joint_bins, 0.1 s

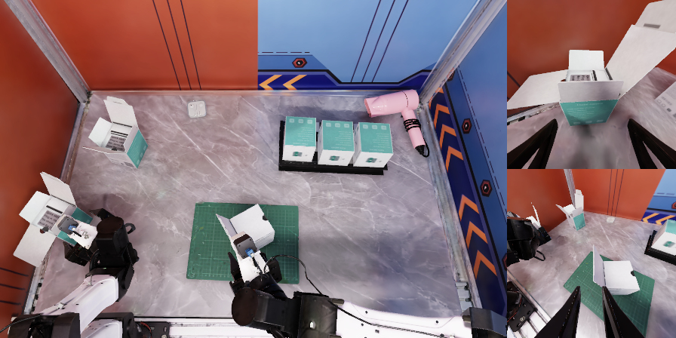R joints 81 74 53 -18 40 33, 162 26 213, 74 48 -48, 51 -86 -8, 29. L joints 2 73 11 30 -54 -30, 253 446 90, 48 82 -31, 87 -49 6, 93. Camera 6 -14 950, 44 1 -90, 1 -100 -1

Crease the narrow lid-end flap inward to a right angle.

128 128 128 128 128 128 82 128 128 128 128 128 128 255
